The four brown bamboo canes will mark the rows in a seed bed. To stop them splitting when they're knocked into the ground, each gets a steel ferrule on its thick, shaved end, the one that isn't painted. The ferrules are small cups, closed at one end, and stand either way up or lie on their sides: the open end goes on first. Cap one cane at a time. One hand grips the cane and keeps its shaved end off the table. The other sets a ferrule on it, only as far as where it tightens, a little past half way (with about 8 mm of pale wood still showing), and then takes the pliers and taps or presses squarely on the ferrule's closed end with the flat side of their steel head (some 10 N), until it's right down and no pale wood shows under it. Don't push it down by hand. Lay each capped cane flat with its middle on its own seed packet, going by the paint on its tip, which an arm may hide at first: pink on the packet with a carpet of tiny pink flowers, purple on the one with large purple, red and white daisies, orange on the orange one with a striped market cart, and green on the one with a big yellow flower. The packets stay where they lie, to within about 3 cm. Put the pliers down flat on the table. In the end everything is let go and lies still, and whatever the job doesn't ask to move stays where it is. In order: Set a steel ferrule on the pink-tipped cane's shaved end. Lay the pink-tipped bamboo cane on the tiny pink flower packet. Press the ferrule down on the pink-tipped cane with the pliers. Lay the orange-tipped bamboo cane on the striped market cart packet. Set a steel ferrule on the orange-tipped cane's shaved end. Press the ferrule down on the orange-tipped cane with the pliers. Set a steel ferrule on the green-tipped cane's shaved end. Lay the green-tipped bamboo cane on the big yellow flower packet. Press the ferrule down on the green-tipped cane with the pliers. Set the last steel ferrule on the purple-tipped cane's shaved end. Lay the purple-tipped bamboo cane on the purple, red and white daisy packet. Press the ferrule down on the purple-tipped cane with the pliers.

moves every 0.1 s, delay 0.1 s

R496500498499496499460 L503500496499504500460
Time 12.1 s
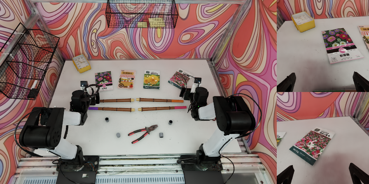C556 R581694395506536593600505491094 L428695385494543590600505505093

R492501496498492498460 L505501493499508501460
R486501493497487496469 L510501487498514502469
R481501490496482495490 L513500483497518502489
R478500488495478494494 L517499480497523502494
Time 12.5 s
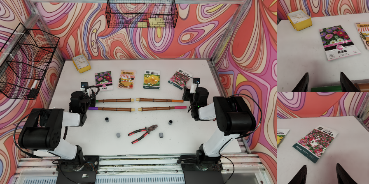C556 R578694394499538593600503500045 L429696382501545589600506496044

R475501487494476493500 L521500478497526502500
R472503485493474492500 L523504475495528503500
R471506484493473492500 L526505473495529503500
R471505485493473493500 L526505472495530503500
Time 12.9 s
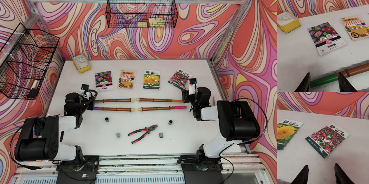C556 R571694390481543588597497523045 L433695376519548586596507475044

R472504486493472493500 L526506471494530502500
R471500487494472493500 L525507470494530502500
R471498486494472493500 L525504470494531502500
R471500484494472493500 L525499472496531501500
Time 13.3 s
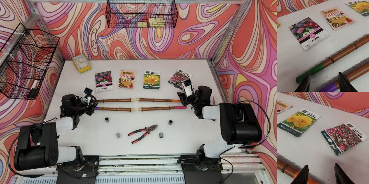C556 R563696386463550578588493546045 L439698368538554575587507451044

R471501483493472494500 L525496473497530501500
R471502482493472494500 L525497472497530500500
R471502481493472494500 L524498470496530500500
R470503479493472494500 L523498470496530500500
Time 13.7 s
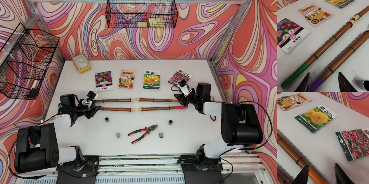C556 R557696383450556565574489566045 L445698362555558560571507430044

R469504478492471494500 L522500469495529499500
R470506477491471494500 L522502466494529499500
R470508476490472495500 L522502465494529498500
R471509473489472495500 L523502464494527498500
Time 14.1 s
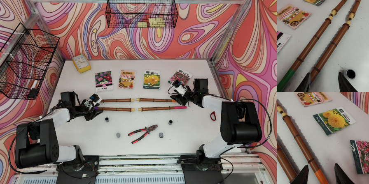C556 R549695380440563549554487583045 L449699355566562542550506414044

R471509472489472495500 L523504463494526498500
R472508472489472495500 L523509465495519497500
R473507472489472495500 L520512470496513496500
R474506471488473495500 L514508479497507495500
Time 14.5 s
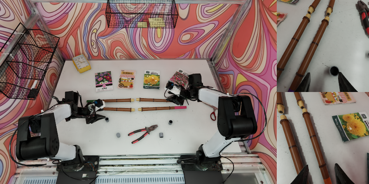C556 R541697375435570529530489595045 L454702348571565527532504405044

R474505470488473495500 L509504486497504495500
R476507470488476496500 L506498493498503495500
R479508470489479497500 L506496494499503495500
R483509472489483497500 L506496494498502495500
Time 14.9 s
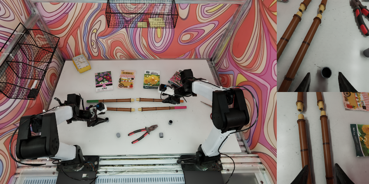C556 R533698371435575510507493599045 L455704345572565525530503405044

R489506477491488498500 L506496494498502495500
R491506481492492499500 L505497494498501496500
R494507484493496500500 L504498495498501497500
R493508486494497500500 L503499495
